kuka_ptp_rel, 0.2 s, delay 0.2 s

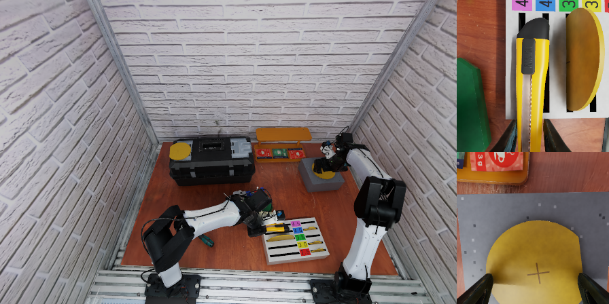R joints -9 122 105 -53 -6 -15, 492 -366 98, 33 5 -94, 12 -99 0, 88. L joints -54 99 66 -34 13 27, 200 -34 81, 4 -44 -90, -99 -12 1, 26. Camera -91 82 894, 65 3 -76, 3 -100 -2

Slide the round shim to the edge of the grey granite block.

R: PTP_REL {A1 0.14, A2 0.30, A3 2.02, A4 -1.78, A5 0.06, A6 0.12}
R: GRIP(88.8)
L: PTP_REL {A1 3.25, A2 -4.06, A3 -4.47, A4 0.04, A5 2.19, A6 3.03}
L: GRIP(0.0)
